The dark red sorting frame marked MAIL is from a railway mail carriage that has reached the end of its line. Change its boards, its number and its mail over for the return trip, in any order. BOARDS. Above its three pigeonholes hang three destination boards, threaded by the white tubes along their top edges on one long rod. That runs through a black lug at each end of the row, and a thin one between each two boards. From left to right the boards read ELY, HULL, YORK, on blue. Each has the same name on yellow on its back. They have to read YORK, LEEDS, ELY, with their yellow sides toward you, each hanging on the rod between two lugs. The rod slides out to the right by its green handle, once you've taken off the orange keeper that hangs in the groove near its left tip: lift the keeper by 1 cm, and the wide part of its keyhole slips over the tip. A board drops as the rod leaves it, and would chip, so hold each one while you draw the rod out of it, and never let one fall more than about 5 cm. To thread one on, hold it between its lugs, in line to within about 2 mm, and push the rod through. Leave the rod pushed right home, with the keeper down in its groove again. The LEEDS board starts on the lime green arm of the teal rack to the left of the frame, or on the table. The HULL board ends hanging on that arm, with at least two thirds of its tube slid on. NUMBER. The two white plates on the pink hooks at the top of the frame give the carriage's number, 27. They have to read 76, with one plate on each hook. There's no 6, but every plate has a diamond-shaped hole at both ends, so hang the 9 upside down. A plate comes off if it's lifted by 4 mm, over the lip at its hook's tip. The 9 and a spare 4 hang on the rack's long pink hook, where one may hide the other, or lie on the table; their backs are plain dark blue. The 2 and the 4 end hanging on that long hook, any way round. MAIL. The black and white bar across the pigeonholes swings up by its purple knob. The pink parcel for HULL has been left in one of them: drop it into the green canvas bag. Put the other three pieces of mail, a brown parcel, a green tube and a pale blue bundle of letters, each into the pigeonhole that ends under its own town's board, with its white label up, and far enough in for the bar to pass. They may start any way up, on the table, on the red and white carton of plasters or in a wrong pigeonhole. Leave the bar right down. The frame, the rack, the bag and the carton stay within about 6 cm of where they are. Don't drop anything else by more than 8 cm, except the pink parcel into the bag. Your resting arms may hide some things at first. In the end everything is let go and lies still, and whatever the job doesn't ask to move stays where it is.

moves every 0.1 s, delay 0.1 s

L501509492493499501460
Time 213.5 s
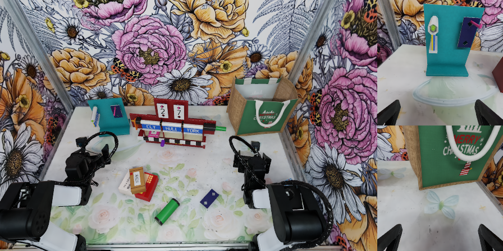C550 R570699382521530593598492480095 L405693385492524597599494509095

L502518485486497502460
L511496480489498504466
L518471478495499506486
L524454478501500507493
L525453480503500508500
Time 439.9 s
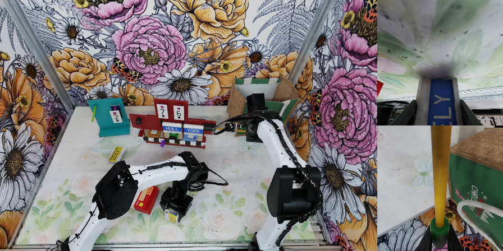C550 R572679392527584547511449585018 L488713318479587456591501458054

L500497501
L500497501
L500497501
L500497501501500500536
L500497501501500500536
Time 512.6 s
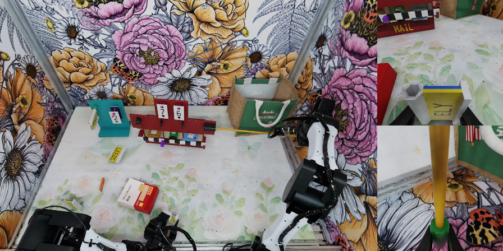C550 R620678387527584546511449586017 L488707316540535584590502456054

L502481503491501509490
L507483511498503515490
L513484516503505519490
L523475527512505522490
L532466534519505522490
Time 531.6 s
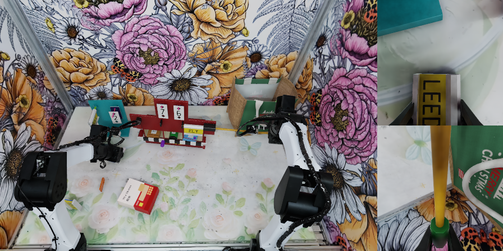C550 R593678390527584547510449585018 L420719392512587547597500477054

L490434515516480499490
L499422513529469496490
L509423505537462492490
L520432489541459484490
L522440480543457477490
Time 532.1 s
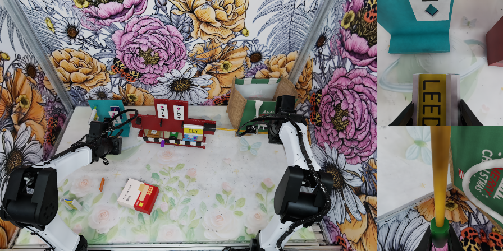C550 R593678390527584547510449585018 L423699393499573568600499502054

L518441484545458469490
L515439489546459464490
L520439502546461460490
L527441510545464457490
L538452515543467453490
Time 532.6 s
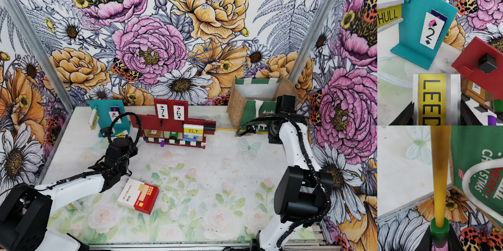C550 R593678390527584547510449585018 L439683387485537592585458531054

L544461516541470451490
L552472510539473448490
L556482503537476448490
L555496495531481452490
L551508489526485457490
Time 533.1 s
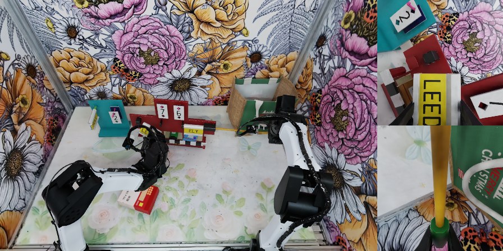C550 R593678390527584547510449585018 L470677392470506595534407517054

L537512491518488467490
L529513495513491475490
L514507506509493483490
L504504515506493489490
L497502516503495494490
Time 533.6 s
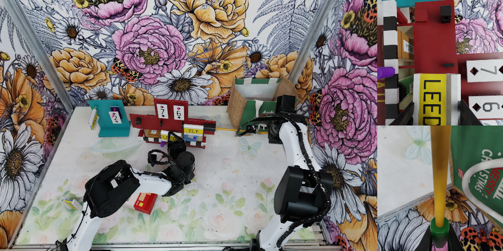C550 R593678390527584547510449585018 L485682391464500593502400501054

L494501515502496497490
L492502511500497500490
L494504508
L495505505499498502490
L495504505
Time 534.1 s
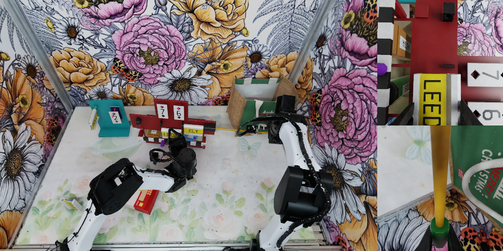C550 R593678390527584547510449585018 L485681393462500593498400499054

L495505504499498502490
L495504504498498502490
L495503504498498502490
L497502503
L498502501
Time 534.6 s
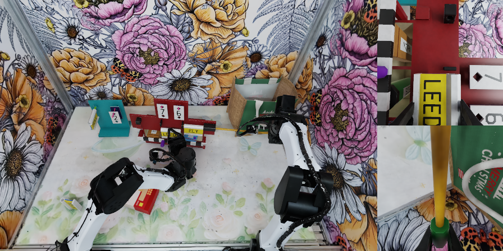C550 R593678390527584547510449585018 L484681394460500592499400499054

L500502500
L500502499
hold
hold
hold
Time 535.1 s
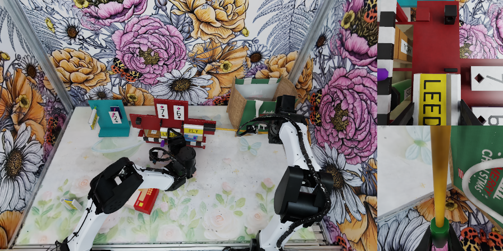C550 R593678390527584547510449585018 L484682395460500592499400500054

hold
L501501505
L502502510500501501490
L502501514
L501500515
L502498511
L504497507
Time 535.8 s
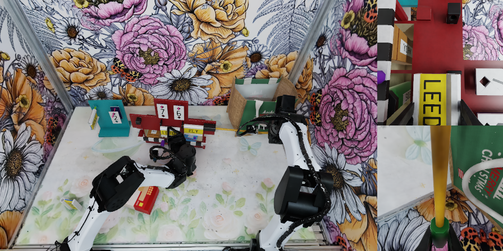C550 R593678390527584547510449585018 L483682398459500591499400500054

L504499504
L504499504
L504499503
L505499503
L504499503
L504499503
L505498499
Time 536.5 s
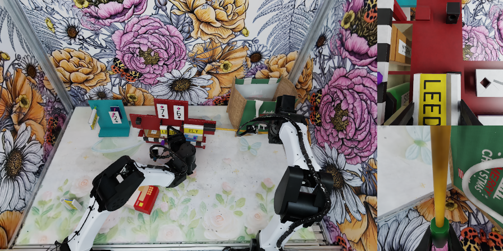C550 R593678390527584547510449585018 L483682398458500591499400500054

L506498494500503500490
L506499494500503500490
L506499494500503500490
L505499495
L504499495
L503499496
L503499496
L503498496
L500496497
